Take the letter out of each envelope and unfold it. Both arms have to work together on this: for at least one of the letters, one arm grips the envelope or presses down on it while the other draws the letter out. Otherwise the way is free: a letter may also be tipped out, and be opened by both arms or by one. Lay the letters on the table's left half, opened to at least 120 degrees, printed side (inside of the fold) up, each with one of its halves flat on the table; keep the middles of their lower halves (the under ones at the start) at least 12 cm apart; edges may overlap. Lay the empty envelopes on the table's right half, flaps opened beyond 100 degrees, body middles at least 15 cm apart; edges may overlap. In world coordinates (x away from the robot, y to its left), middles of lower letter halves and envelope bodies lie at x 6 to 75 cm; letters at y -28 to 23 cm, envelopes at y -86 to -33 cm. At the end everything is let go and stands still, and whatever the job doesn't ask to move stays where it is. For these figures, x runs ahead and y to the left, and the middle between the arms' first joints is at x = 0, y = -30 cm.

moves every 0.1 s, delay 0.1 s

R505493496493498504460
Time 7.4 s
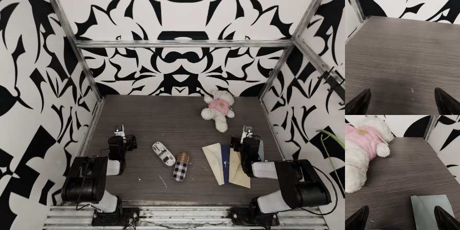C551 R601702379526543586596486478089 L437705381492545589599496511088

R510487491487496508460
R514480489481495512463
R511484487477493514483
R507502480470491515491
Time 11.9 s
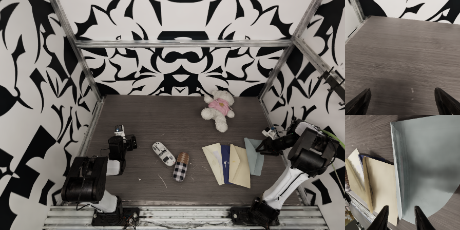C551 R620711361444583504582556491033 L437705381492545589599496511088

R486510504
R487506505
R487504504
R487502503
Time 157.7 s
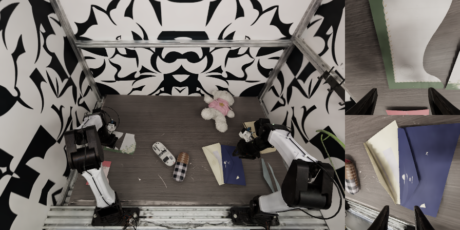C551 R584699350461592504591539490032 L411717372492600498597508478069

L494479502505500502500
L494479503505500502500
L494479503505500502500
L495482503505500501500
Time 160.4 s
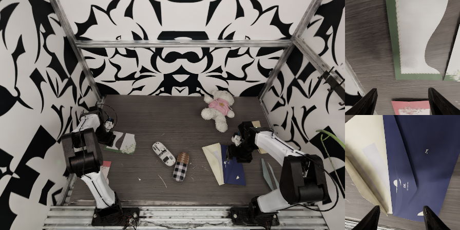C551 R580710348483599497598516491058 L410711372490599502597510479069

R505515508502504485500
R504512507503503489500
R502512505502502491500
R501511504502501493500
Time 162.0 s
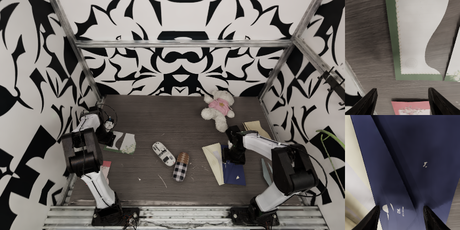C551 R581720350502600498599498488058 L409712373490599502597510479069

hold
R499500501
R497500500
R497501501
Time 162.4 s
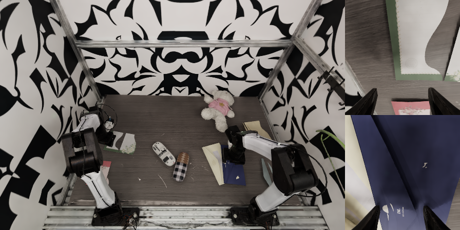C551 R581720350503600499599497488058 L409712373490599502597510479069

R498501501
R499503501
R500506501
R499506501
R499506501
R500506500
R500506500
R500506500
R500506500
R500506500
R500506500
R500506500
R498506500499500500495
R495506501499500500495
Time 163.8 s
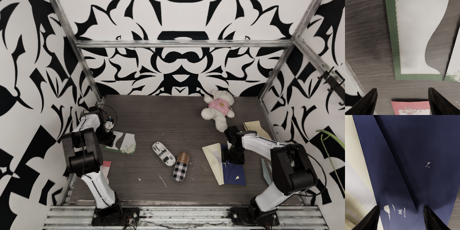C551 R580720350503600498599497488057 L410712372490599502597510479070

R496506500499500500492
R496506501499500501493
R497506501499500501495
R497506500
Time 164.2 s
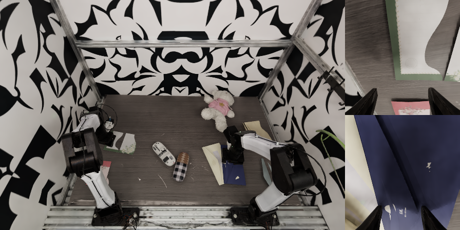C551 R580720350504600499599496488051 L410712372490599502597510479070

R497506500499500500500
R496506500499500499500
R496505501498500492500
R496504501497500485500
R496503501497500481500
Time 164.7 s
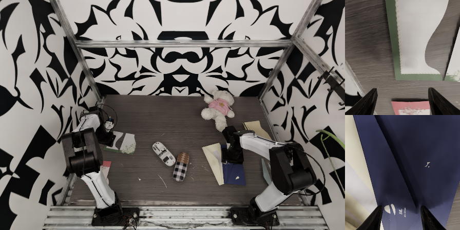C551 R580720350510599498599490488050 L410712372490599502597510479070

R498502500497501479500
R497501500497502479500
R497500500497502479500
R498502500498502486500
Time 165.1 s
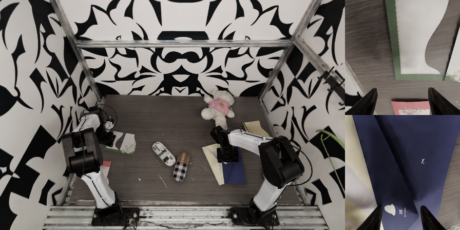C551 R579718350533594495594466490050 L410712372490599502597510479070

R499504500499502493500
R499506500
R498507500
R498507500
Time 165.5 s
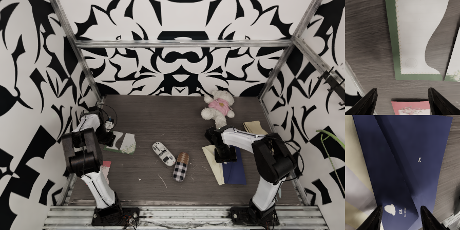C551 R579717350542591495590458491050 L410712372490599502597510479070

R498507500
R498507500
R498507500
R498497500499503501495
R498487500499503501506
R497482500499502504500
R497477500499501508506
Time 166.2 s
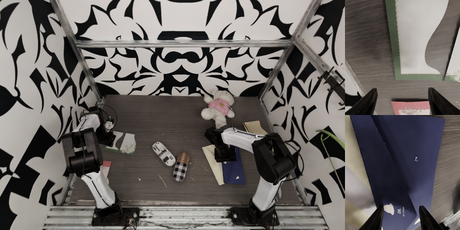C551 R578716351542591495590458490047 L410712372490599502597510479070

R500473498500501514500
R501470498501500520500
R502471497501500524506
R502476494500498525500
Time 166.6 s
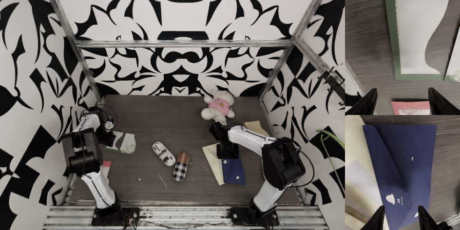C551 R578709352529596497595471486043 L410712372490599502597510479070

R501482492499496526506
R499483494500495526506
R499483496502495527500
R498483497503495528506
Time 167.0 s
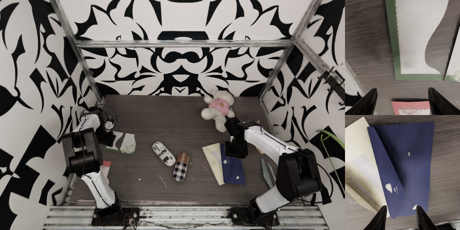C551 R581704351506600498598493484037 L410712372490599502597510479070

R499485497504495529500
R498486498505494529500
R498488499505494527500
R496488500506494525500
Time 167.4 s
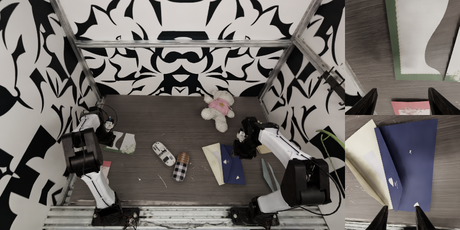C551 R585702350483598500597517482035 L410712372490599502597510479070

R496489500506494523500
R494490499505494517500
R492491499504495512500
R491493498503495508500
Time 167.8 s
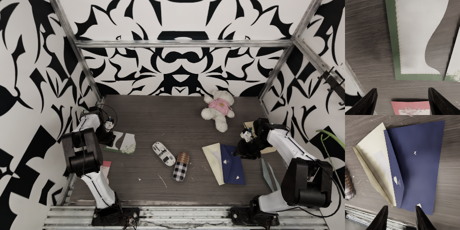C551 R586700350466594503593534484035 L410712372490599502597510479070

R493494498502497506500
R495494497502497505500
R495495497501498504500
R496495497501498503500
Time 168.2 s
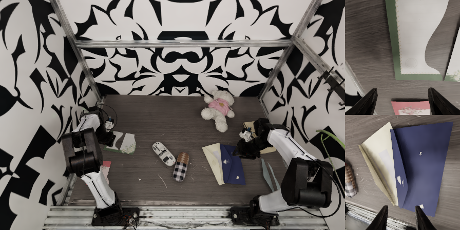C551 R585700350463593503592537488035 L410712372490599502597510479070

R498496498
R499497498
R501498499
hold
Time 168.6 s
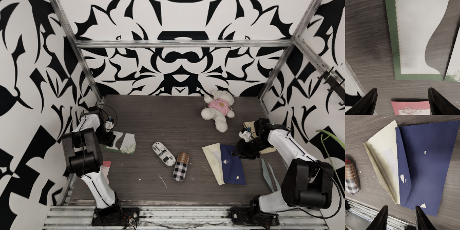C551 R584699350461592504591539489035 L410712372490599502597510479070

hold
hold
hold
R501514501501500508500
R501528502502499515500
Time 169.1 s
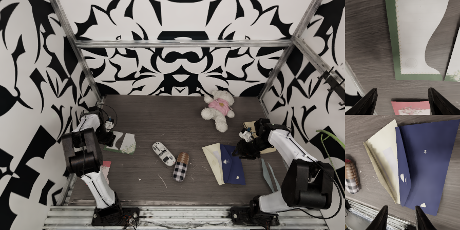C551 R584699350460592504591540489035 L410712372490599502597510479070

R500536503503498522500
R497536508505496524500
R494528512508496520500
R493523512509496516500
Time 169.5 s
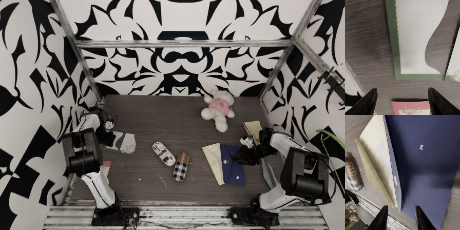C551 R585709347445584501583554485035 L410712372490599502597510479070

R490514511508497510500
R488509509506498506500
R485504508504498503500
R482503507503499502500
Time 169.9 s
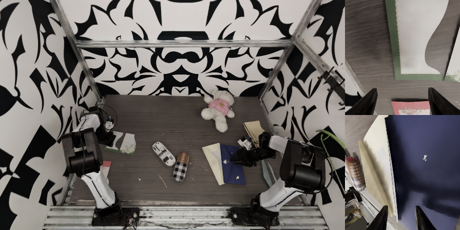C551 R583715349436576505576564491035 L410712372490599502597510479070

R482495506501500500500
R485488505500501498500
R489489506501502496500
R491496506500502494500
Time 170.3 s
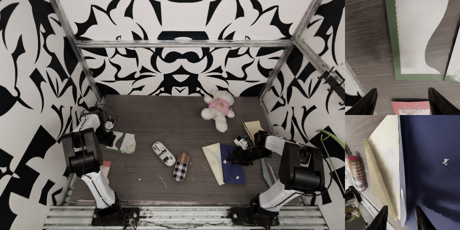C551 R578713350436577505576564494035 L410712372490599502597510479070

R494504505498502492500
R495509505498502491500
R497509505499502491500
R499507505500502493500
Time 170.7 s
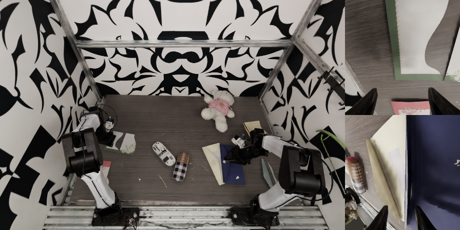C551 R576713350440580504580560493035 L410712372490599502597510479070

R501505504500502495500
R501503504501502497500
R501503503
R500502503
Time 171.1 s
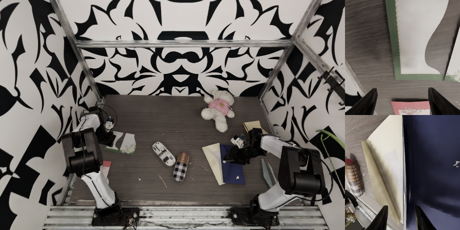C551 R575714350442582504581558492035 L410712372490599502597510479070

R500502503
R500501503
R500501502
hold
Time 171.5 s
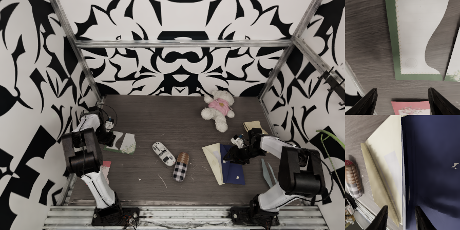C551 R576714351443582505582557492035 L410712372490599502597510479070

hold
hold
hold
R500500500500499500490 L505496500504495495460
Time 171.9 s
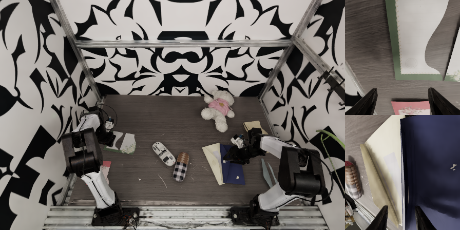C551 R576714351444583505582556492035 L410712372490599502597510479070

L511492500507490490460
R500500500500500500470 L516488500511485486460
R500500500499500500475 L518481503514482485469
R502488499500502501492 L520475506517480484479
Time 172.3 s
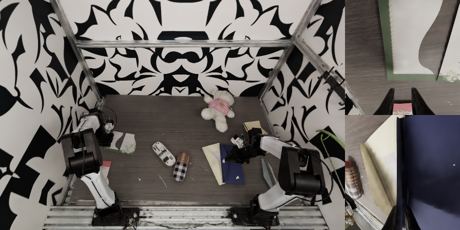C551 R575714351444582505582557492005 L412713370498600503599502487012

R505477498499505500500 L522474509518480484500
R509463498500507502500 L523477508516481484500
R511453501500508505500 L522479508515482485500
R512456501499508506500 L519481509514484487500
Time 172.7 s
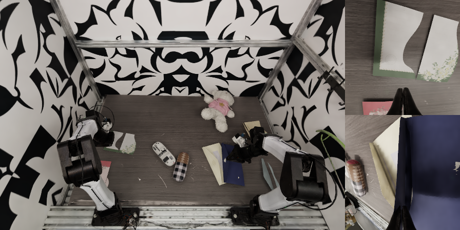C551 R577708351444582508582557491001 L419708370510598516599489504000

R510457499498506509500 L519480509513485487500
R509456497498505512500 L519479509513486488500
R510452498500504513500 L521478509514486488500
R503448500501502514500 L522478509514486488500
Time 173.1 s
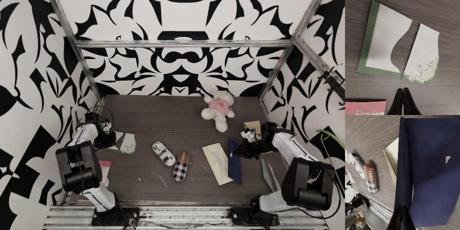C551 R582696352441580513578561484001 L424706369518595526596477517000

R494446501502499514500 L523478510514487488500
R488445501502497515500 L523478511514487488500
R489459500501498513500 L517481511512490491500
R479468501499498513500 L521479510513488489500
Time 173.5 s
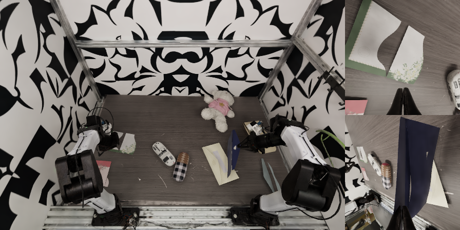C551 R582681354434573516572568486001 L430703368524590535590466526000

R469474503499497514500 L526477511514486488500
R473479505499498512500 L522479509513488489500
R467482507500499511500 L520478511513489490500
R463486508500501510500 L517479513513488490500
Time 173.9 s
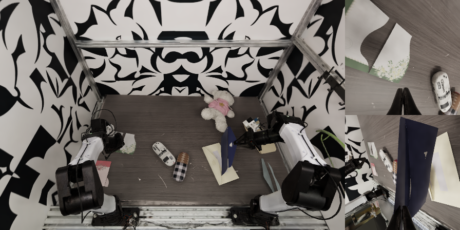C551 R575675354428568513567574489001 L437701368528585544583456533000

R455488509501500509500 L519481511513488489500
R464489508501501508500 L516481511512491491500
R466491514501503510500 L516480512513489490500
R465493519502503511500 L518480512514487489500
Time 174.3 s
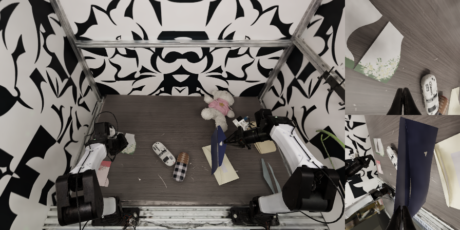C551 R563674355424564511563577490001 L442700368530580552576447539000

R464494519502502511500 L519481510514488489500
R464492526503502511500 L517480512515487489500
R466492534504503512500 L514480514516485490500
R466494538503502512500 L513481514516485490500
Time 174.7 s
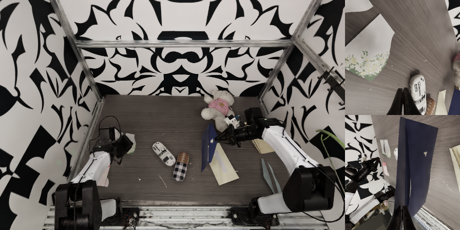C551 R552674359420559512558581490001 L449700367532573560565437542000

R467497541502502512500 L512480514516485490500
R468496543503502512500 L510478516516484489500
R468491546505501512500 L511478516517484489500
R475486538506501510500 L506477515515487492500
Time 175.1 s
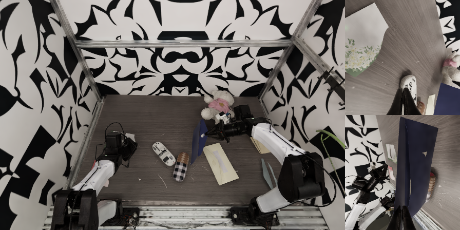C551 R543677368416553512552584487001 L455700366532566568554428544000

R474484539507500511500 L506477515515486492500
R472485539506500511500 L506476515516485491500
R467488543506500512500 L509478513516485490500
R475489533505499510500 L505478512514487491500
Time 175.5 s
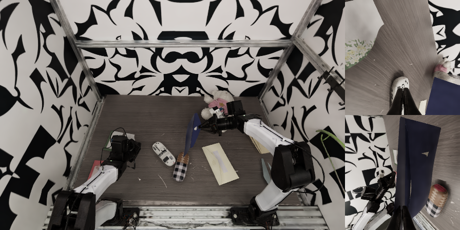C551 R535677378413547514546588488001 L460701367529560575544422545000

R473488531506499510500 L504476514516486490500
R469486532507499511500 L507476514517485489500
R464487534507499511500 L510480511516485489500
R460490531506499510500 L510480511516483487500
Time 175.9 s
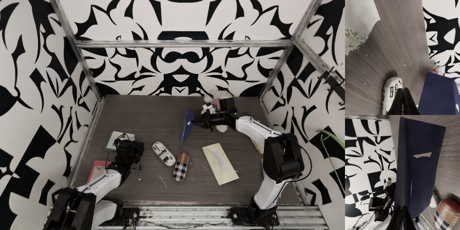C551 R527678386410542514540591489001 L464701367526552581534416543000

R458489530505498508500 L507478513518481486500
R461487528506498507500 L506478513518482486500
R460488528506499506500 L505477512518481485500
R460492527505500505500 L506475512519481485500
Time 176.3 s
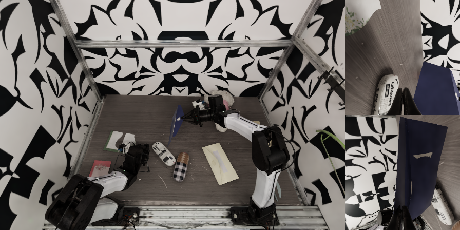C551 R514677393407536512535593490001 L469703366520545587523412541000

R460495526505500504500 L506475511519481484500
R459497525504500504500 L501475510516485487500
R458497524504500504500 L495474510514488489500
R459496524504500504500 L494473509512491492500
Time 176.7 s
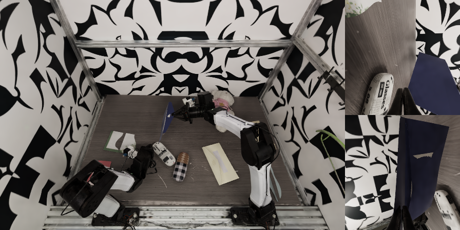C551 R501678398406534510533594492001 L473703367513536592511407535000

R457496522504500504500 L495479506509494494500
R457497520504500504500 L496484505507496496500
R459499518503500503500 L497486504506497496500
R471501515502500502500 L498489503505498497500
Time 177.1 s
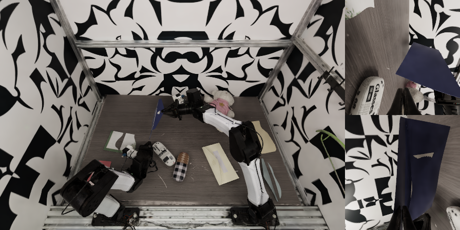C551 R487677403405531509531595495001 L472699369510530595505405530000

R477502512 L499493501503499498500
R481503511501501501500 L499496501
R480503511
R480504509
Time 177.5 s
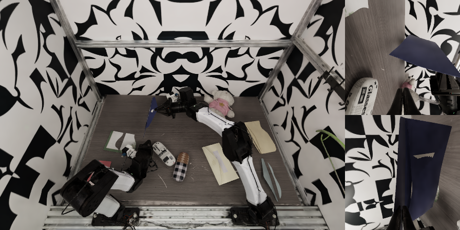C551 R479676405405530508530595496001 L471697369509527596503404527000

R483505507501500501500
R486505507
R489504508
R490504508
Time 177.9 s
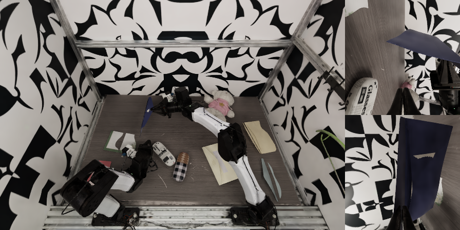C551 R474677406405530507529595496001 L471697369509527596503404527000

R489503507
R489504507501500502500
R491504506
R494505506
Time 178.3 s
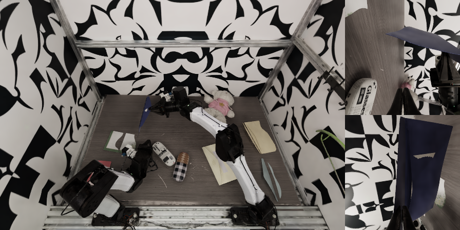C551 R472677407405529507529596496001 L471697369509527596502404526000

R497504505
R497502505
R497501505
R497501505
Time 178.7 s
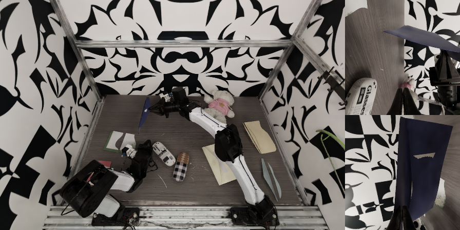C551 R471678407405529507529596495001 L471697369509527596502404526000

R498501504
R498500503
R499498502
R499496502
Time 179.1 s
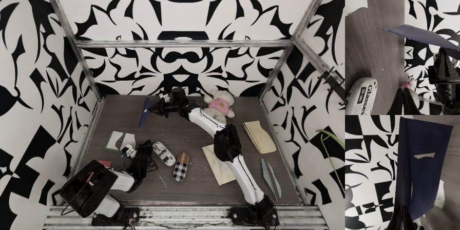C551 R471679407405529507529596495001 L471697369510527596503404527000

R500496501
R500497501
hold
hold
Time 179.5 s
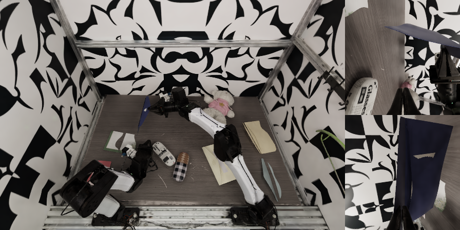C551 R470678408404528508528596497001 L471697369510527596503404527000

hold
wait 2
L502499515
L503499530
L506498543
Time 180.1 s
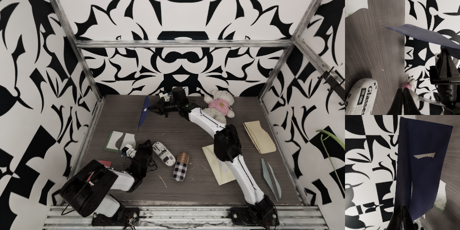C551 R470678408404528508528596497001 L471697371509527596502404527000

L509497536
L509497529
L507500525
R515498499 L496506519499502501500
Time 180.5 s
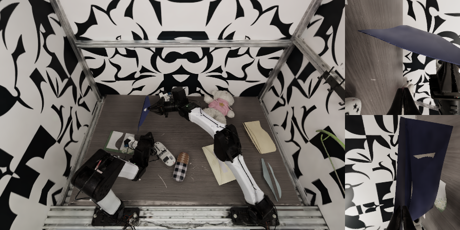C551 R470678408404528508528596497001 L472697382508527596502404527000

R529494497500500501500 L487510513498502501500
R539499494 L482511506497502501500
R546490497504500504500 L484513503497502501500
R540487499508499507500 L486514501497503501500
